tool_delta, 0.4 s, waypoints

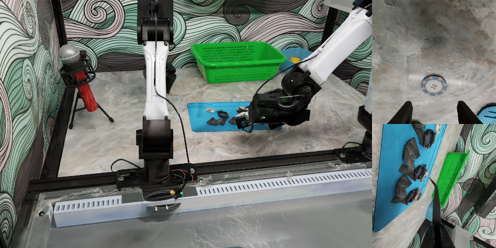R 242 462 897, -16 35 92, -36 -89 28, 8. L -84 510 1090, 0 100 -2, 94 1 34, 55. Camera 557, 1 51 86, 100 -2 0

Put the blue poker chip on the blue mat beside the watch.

R500500500500500500492 L499499535500501500501
